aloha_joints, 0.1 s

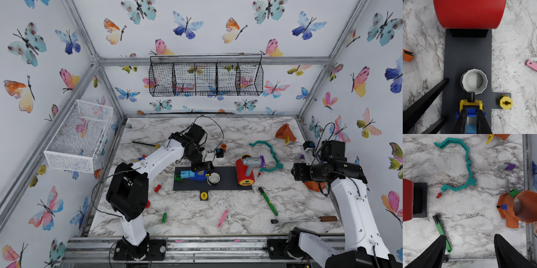R joints -14 61 60 -61 -6 -12, 246 -347 191, 47 0 -88, -1 -100 -1, 65. L joints -33 104 84 -52 25 52, 300 31 135, 1 -51 -86, -100 -2 0, 13. Camera -114 60 881, 63 0 -77, -1 -100 0
[-0.567, 1.808, 1.464, -0.910, 0.445, 0.904, 0.14, -0.251, 1.068, 1.040, -1.060, -0.111, -0.218, 0.71]

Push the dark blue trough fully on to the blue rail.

[-0.595, 1.825, 1.541, -1.086, 0.306, 0.892, 0.00, -0.251, 1.068, 1.040, -1.060, -0.111, -0.218, 0.70]
